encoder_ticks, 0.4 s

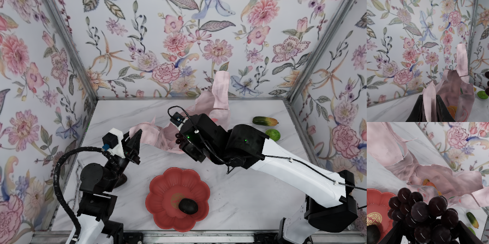R joints 66 94 109 -64 34 -3, 248 23 332, 71 26 -65, 64 -63 44, 69. L joints -12 32 23 24 15 -5, 261 208 335, 87 -43 25, -45 -89 2, 17. Camera -135 59 868, 64 0 -77, 0 -100 0
2797,3120,3288,1319,2439,2010,69,1916,2415,2307,2324,2215,1989,17

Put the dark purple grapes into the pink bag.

2689,3148,3335,1511,2421,2007,62,1916,2415,2307,2325,2215,1989,0
